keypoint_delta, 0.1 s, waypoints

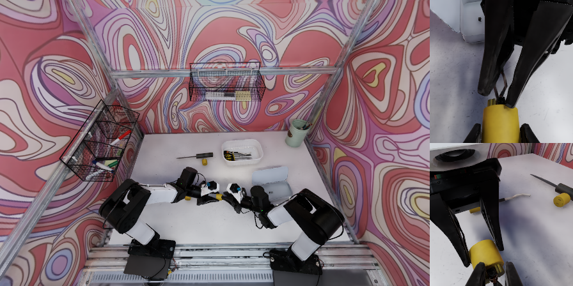R 27 808 366, -86 29 42, 44 0 90, 17. L -15 821 368, 87 49 0, -3 4 -100, 30. Camera 897, -2 75 66, 100 3 0

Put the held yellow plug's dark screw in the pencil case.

R499498499506499513492499486 L500501499501497532500499471
